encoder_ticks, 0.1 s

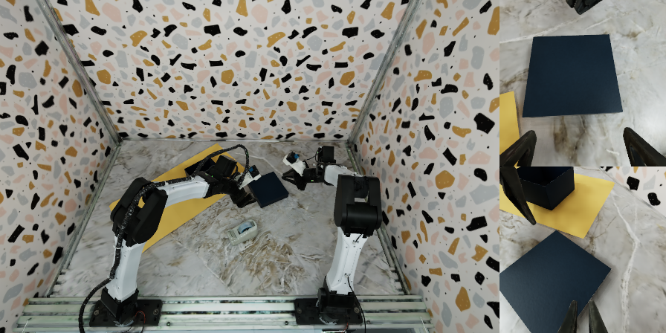R joints -5 118 78 -20 -52 -55, 467 -213 81, 37 76 -54, 90 -43 2, 11. L joints -36 123 85 -10 21 22, 404 -67 62, 28 -66 -69, -92 -40 1, 85. Camera -145 -44 875, 64 -3 -77, -1 -100 2
1987,3393,2930,1824,1453,1418,11,1637,3447,3012,1930,2289,2299,85

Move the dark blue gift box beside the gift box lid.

2023,3333,2910,1694,1497,1315,22,1664,3406,3018,1872,2289,2315,78
